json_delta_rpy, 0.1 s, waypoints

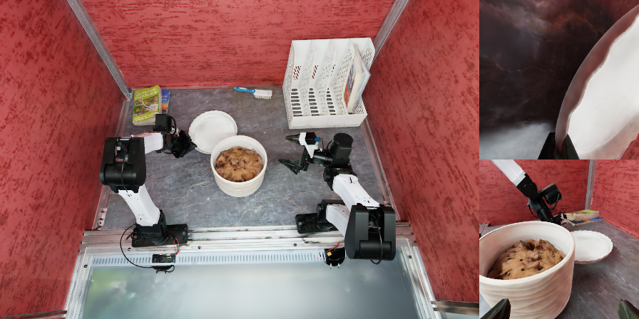R 227 -173 192, 40 91 -9, 92 -40 1, 89. L 367 181 30, 30 -54 -79, 44 -65 61, 3. Camera -198 18 957, 46 -3 -89, -8 -100 -1

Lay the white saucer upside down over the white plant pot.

{"right": {"position": {"x": 0.2, "y": -0.2, "z": 0.0}, "rotation": {"roll": 0.0, "pitch": 0.0, "yaw": -0.2}}, "left": {"position": {"x": 6.2, "y": 1.7, "z": 39.7}, "rotation": {"roll": -0.5, "pitch": -2.4, "yaw": -0.7}, "grip": 0.00}}
